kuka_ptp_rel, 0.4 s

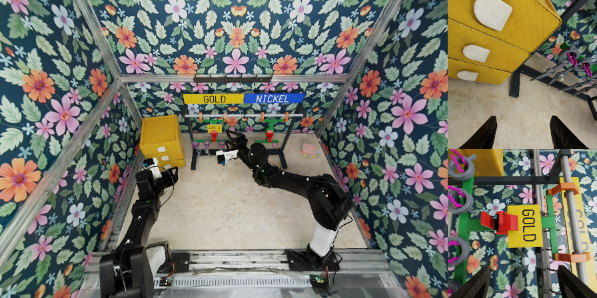R joints 38 105 67 42 1 -89, 445 39 281, 79 60 6, -4 -4 100, 71. L joints 11 61 27 10 25 -27, 343 302 166, 89 -24 -38, 2 -83 56, 54. Camera -117 68 886, 63 -1 -77, -1 -100 0

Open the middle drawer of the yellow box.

R: GRIP(72.0)
L: PTP_REL {A1 -4.25, A2 9.74, A3 -0.89, A4 12.56, A5 -14.70, A6 8.46}
L: GRIP(54.9)
